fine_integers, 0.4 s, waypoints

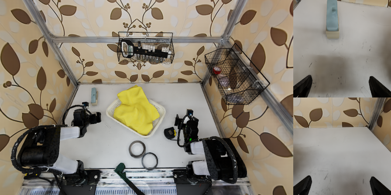R 330 -309 102, 95 -10 -29, -10 -99 0, 92. L 371 317 66, 79 3 -61, 9 -99 7, 92. Camera -125 -55 859, 63 0 -77, -1 -100 0
33022,-30906,10169,24740,-1256,18252,9220,37082,31659,6551,27933,1657,13768,9220

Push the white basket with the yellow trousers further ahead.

30273,-29456,8708,26266,173,16649,9220,32386,28963,6209,27805,552,13587,9220
